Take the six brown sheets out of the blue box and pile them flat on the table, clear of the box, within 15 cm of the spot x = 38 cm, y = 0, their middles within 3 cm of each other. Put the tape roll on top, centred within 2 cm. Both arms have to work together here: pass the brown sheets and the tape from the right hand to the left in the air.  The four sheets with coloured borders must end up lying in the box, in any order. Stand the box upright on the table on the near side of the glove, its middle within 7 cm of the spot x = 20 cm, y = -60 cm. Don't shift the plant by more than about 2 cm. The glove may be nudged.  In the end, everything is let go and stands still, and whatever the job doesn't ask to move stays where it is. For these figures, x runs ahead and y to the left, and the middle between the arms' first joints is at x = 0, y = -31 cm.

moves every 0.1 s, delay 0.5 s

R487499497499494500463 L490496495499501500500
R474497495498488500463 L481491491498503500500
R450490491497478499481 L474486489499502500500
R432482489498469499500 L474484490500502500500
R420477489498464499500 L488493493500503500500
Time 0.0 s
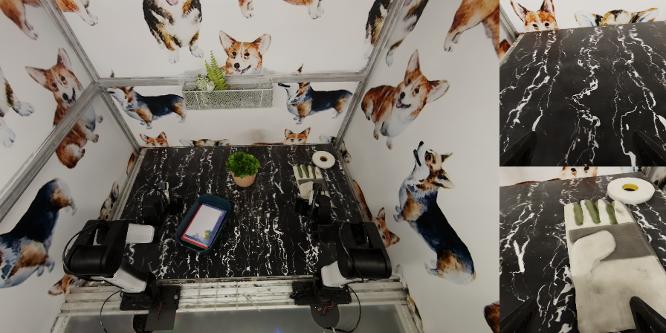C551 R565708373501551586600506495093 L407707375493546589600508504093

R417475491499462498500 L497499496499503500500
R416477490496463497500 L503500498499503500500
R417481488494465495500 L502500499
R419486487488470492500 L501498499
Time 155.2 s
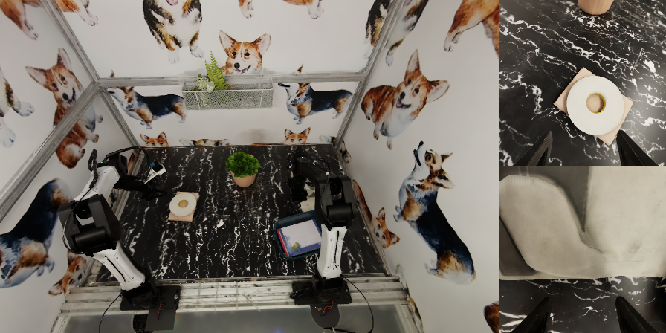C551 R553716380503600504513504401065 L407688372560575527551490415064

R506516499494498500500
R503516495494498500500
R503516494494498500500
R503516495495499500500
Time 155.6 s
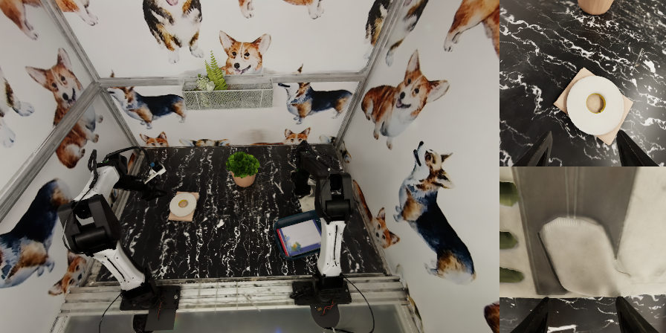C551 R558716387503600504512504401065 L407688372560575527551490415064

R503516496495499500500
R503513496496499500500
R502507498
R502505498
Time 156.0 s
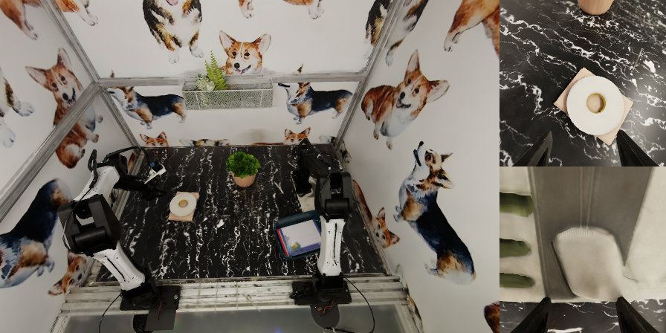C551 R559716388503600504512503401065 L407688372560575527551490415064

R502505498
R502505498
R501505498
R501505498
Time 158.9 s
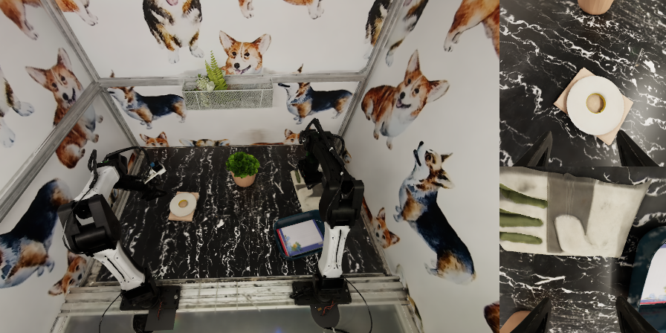C551 R561687381503600500522500402065 L407688372560575527551490415064

R499504500
R499504500
R499504500
R500504500
R500504500
R500503501
R500503501
R500502501
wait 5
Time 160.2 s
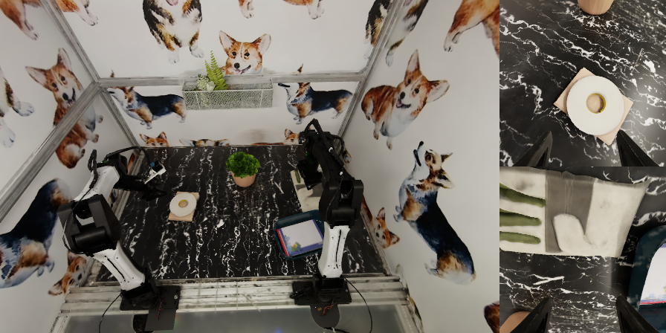C551 R561688380503600500522499402065 L407688372560575527551490415064

hold
hold
hold
hold
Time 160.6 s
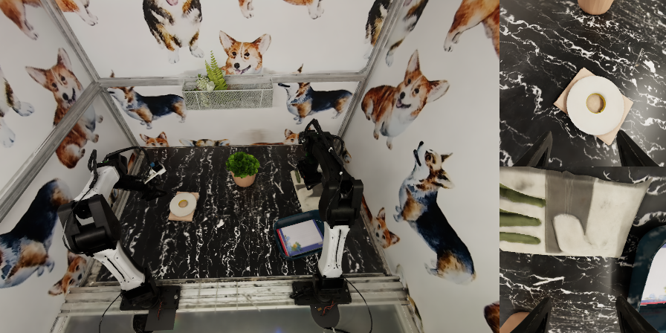C551 R561688381503600500522499402065 L407688372560575527551490415064

hold
hold
hold
hold
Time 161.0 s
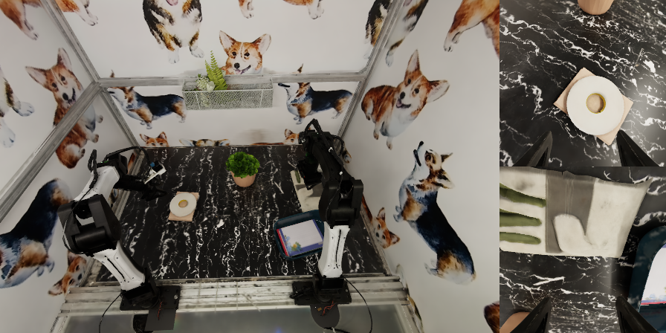C551 R561688381503600500522499402065 L407688372560575527551490415064

hold
hold
hold
hold
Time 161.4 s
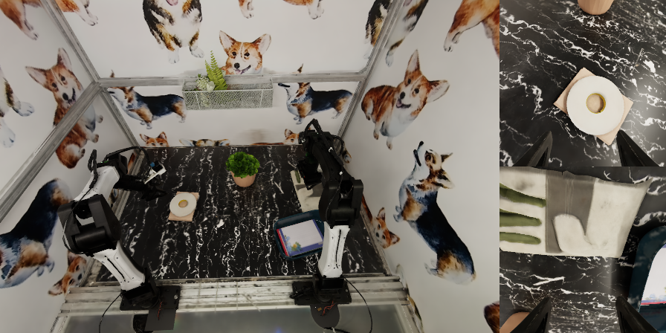C551 R561688381503600500522499402065 L407688372560575527551490415064

done
